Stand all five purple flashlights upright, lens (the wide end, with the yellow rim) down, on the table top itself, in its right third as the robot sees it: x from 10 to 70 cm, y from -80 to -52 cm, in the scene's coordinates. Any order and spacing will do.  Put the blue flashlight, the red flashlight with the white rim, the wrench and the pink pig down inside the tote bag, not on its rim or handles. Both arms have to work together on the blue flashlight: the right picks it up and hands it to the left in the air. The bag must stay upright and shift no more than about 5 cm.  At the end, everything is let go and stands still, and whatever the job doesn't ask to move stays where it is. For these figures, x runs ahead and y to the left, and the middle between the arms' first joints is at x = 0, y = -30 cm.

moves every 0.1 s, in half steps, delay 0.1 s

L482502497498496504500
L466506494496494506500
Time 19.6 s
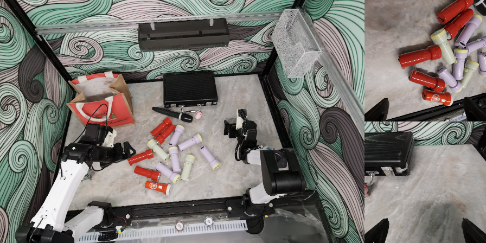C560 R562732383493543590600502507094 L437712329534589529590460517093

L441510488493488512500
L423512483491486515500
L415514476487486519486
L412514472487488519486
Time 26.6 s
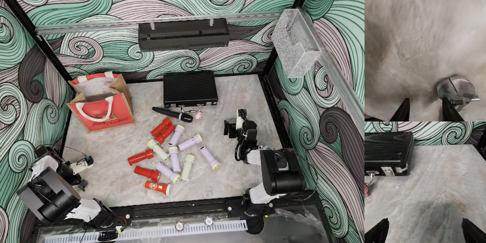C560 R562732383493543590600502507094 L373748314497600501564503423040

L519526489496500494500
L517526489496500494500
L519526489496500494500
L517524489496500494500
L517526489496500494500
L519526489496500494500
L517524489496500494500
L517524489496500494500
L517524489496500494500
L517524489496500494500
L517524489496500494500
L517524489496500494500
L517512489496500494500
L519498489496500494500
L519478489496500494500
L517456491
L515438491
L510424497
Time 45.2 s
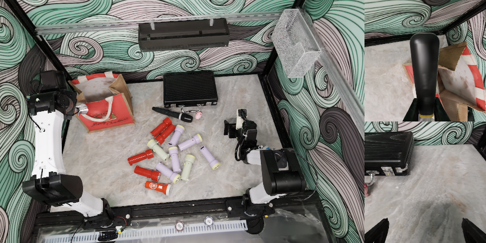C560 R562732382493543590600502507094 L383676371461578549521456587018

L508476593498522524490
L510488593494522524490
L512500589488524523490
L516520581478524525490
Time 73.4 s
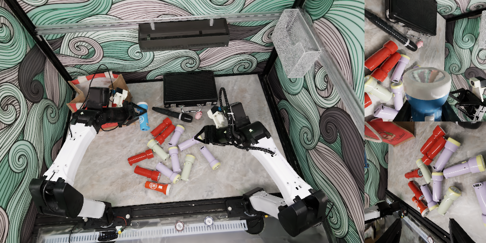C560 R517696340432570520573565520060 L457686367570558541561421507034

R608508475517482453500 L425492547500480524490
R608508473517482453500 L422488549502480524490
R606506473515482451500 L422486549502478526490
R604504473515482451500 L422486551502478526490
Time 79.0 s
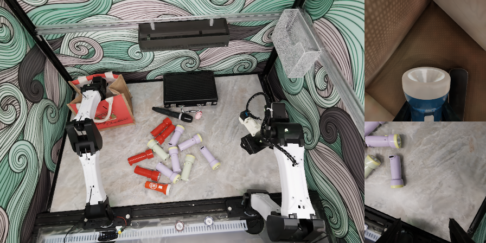C560 R562696336482593533587500549060 L388745400473596507558510581034

L500512496
L498510496
L498510496
L500510496
L500510496
L500508496
L500508496
L500508496
L500508496
L500508496
L500508496
L500508496
L500508496
L500508496
L500508496498500500514
L500508496498500500513
L500508496498500500512
L504486506
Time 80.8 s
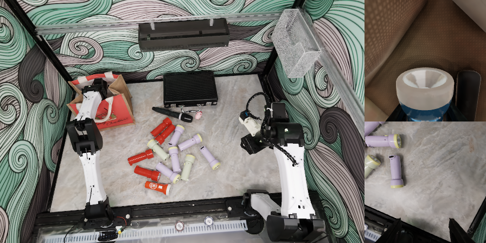C560 R562696336482593533587500549060 L387748399472596504558513580045

L502486506
L503486508
R486506499500502500500 L504468506
R472512500498504500500 L504452506
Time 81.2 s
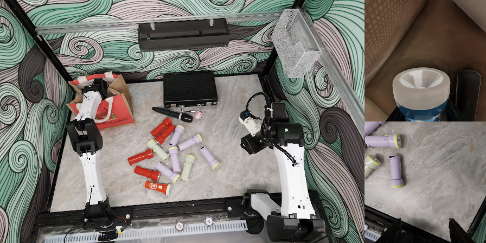C560 R562696337482593533587500549060 L387748399472596504558514580046

R450524502498506500500 L511426509510502497500
R440530504498510500500 L519398511514504495500
R435532506498516500500 L527374522524504502500
R435528509500520500500 L534350532535506510500
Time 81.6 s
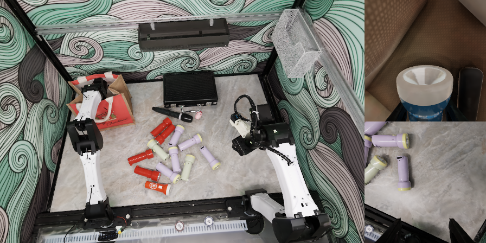C560 R553700336481594529586502550060 L388747398473596501558515580046

R461518511502520500500 L530364532533506510500
R459522513502520498500 L520350533537506523500
R453526513502520498500 L505340536540506535500
R459522509502514498500 L498356532536504529500
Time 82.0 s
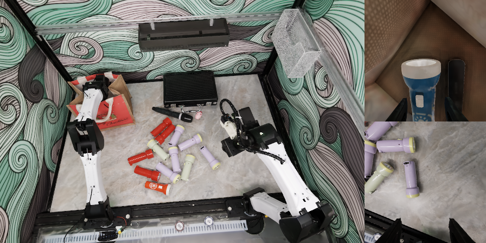C560 R544703336483594529589502546060 L389741398467594505559517579046

R457524511502516500500 L490354525534502536500
R453524513504520498500 L483354521529500542500
R435530509502518498494 L479340515523502546500
R453524509502516498494 L489350517524502534500
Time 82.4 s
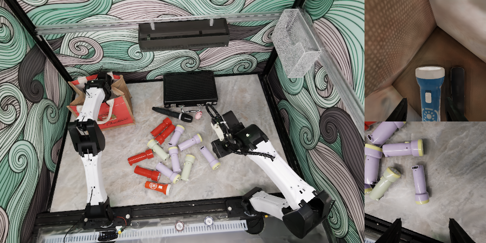C560 R534707336484594528590503543059 L386733399451587507556525579046

R455524513504518498500 L487342511520504531500
R451524511506518498500 L504364500511516515500
R435532508504516498500 L521374493502530500500
R429534507504518498500 L542380495511536485500
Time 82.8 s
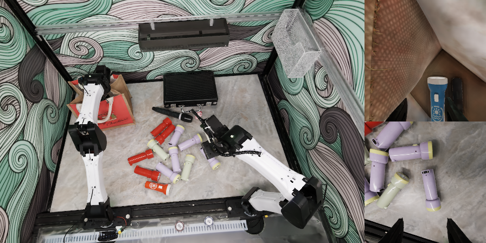C560 R525712336486595528592502539055 L383718401440579512554529579046

R429534511506520498500 L560378500522538473500
R427528513508520501494 L566368499536536470500
R449510516512516503494 L554364506542526477500
R447504518512516505500 L551342510554524478500
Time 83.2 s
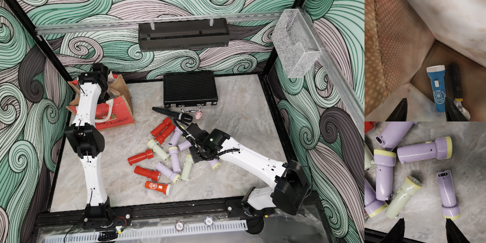C560 R514720334490596526594500534051 L388714398450585516567526570046

R465494518512514505500 L541362515549518483500
R449506514510512503500 L542362505543518485500
R439514512510514501500 L540350501545520487500
R449510510510510501500 L536362501541518491500
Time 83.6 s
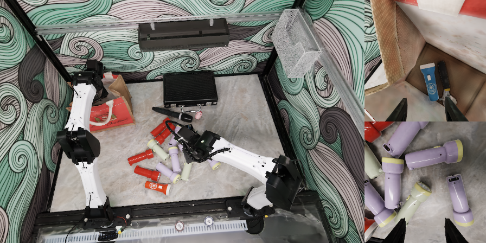C560 R507722335490595528596501529049 L391705398457586527572514568046

R445512510510512501500 L532352478543516491500
R443512512512514501500 L529350462543514491500
R429518511512514501500 L526358442541514491500
R425522509512514501500 L525358434545514493500
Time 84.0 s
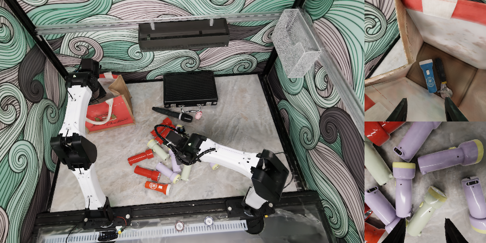C560 R498726334492595529597500525049 L394697393461586533575508566046

R441516510510514503500 L521372429545512493500
R453508511512512503500 L515382435544510495500
R471500512510510503500 L513394457542508495500
R483496511510508501500 L512404469540508495500
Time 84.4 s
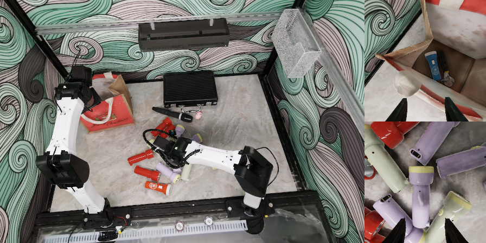C560 R489731334493595531598501521049 L394690379463584539576502565046

R491494511508504499500 L514410475538510497500
R495492510508502499500 L514414473536510497500
R495494510508502499500 L516410477538510497500
R497494508508502497500 L515408485538508497500
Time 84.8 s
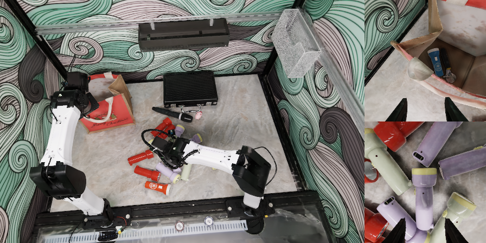C560 R488731334493595532598502519049 L394689374464583542576500565046

R497494508508502497500 L515410489536508499500
R498496506506500496500 L515414489534508498500
R500498504 L515418487534508498500
L513418485534508498500
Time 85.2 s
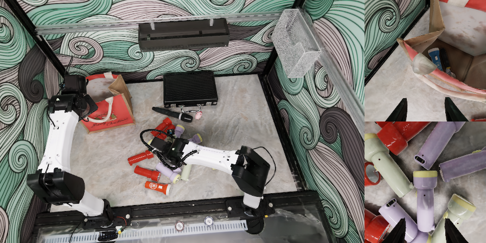C560 R487730335493594534598501518049 L394688371465582544576498565046

L513414485536508499500
L513414491534508498500
L514416497534510498500
L514420503532510498500
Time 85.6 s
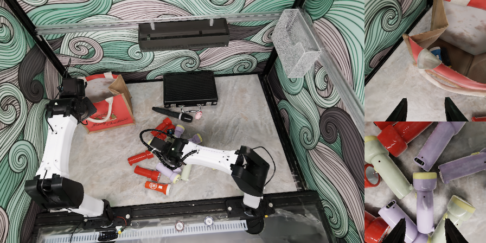C560 R487730335494593535598500518049 L394687368465582545576497565046

L516422503532510498500
L516420503532508498500
L516420503532508498500
L514426501528508500500
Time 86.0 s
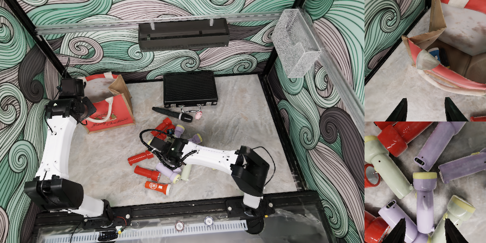C560 R487730335494593535598500518049 L394686369466581548577494564046

L510442499522506500500
L508462501514504501500
L504480504506502500500
L502492504
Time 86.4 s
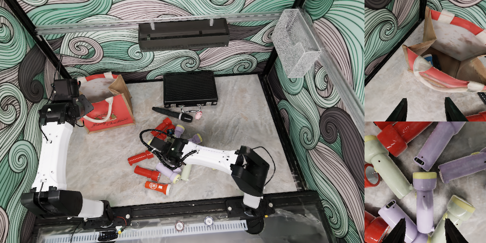C560 R487730335494593535598500518049 L395678368467575557578488561046

hold
L500504500
L500508500
L500508500
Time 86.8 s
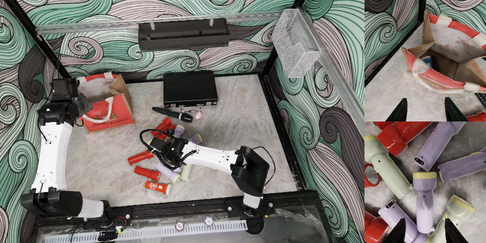C560 R487730335494593535598500518049 L395676368467574558578487561046

L500506500
L500506500
L500506500
L500506500
L500504500
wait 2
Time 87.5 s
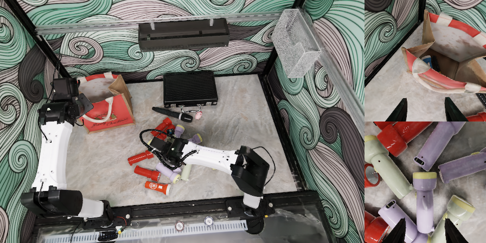C560 R487730335494593535598500518049 L395677369467575558578487561046

hold
hold
R502514502
R502530502
R504550502
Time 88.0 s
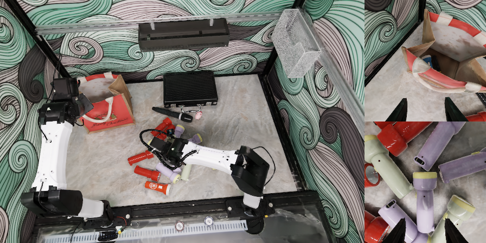C560 R487730335494593535598500518049 L395677369467575558578487561046

R508564503
R506552502
R502542504
R498534506
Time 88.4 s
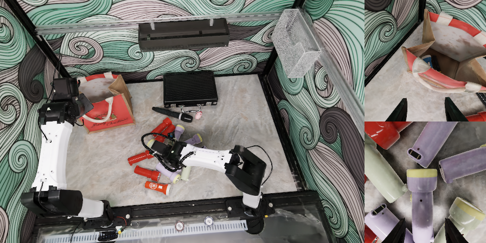C560 R488738335495594534598498518049 L395677369467575558578487561046

R502536506
R504538504
R506534504
R504530502
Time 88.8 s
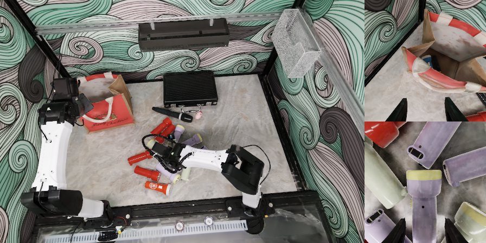C560 R487742335494594535598499518049 L395677369467575558578487561046

R506526502
R506526502
R508528503
R508528501
